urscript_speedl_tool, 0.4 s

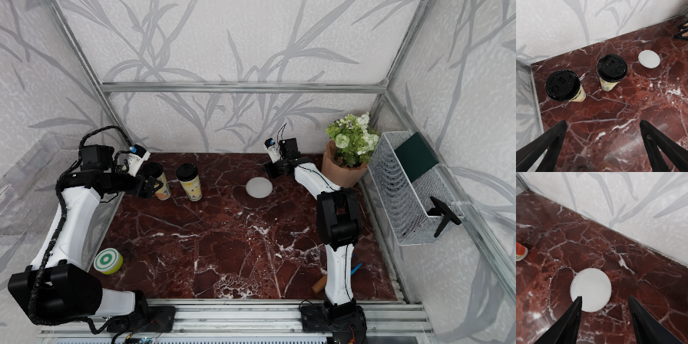R 56 748 660, -40 69 60, 83 0 56, 60. L -370 627 487, 30 73 62, 91 -1 -42, 94. Camera 894, 0 77 64, 100 0 0

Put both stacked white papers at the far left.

speedl(in_tool([-0.001, -0.003, -0.001, 0.00, -0.01, -0.01]), a=5) # right
rq_move(93) # right
speedl(in_tool([0.000, 0.000, 0.000, 0.00, 0.00, 0.00]), a=5) # left
rq_move(1) # left
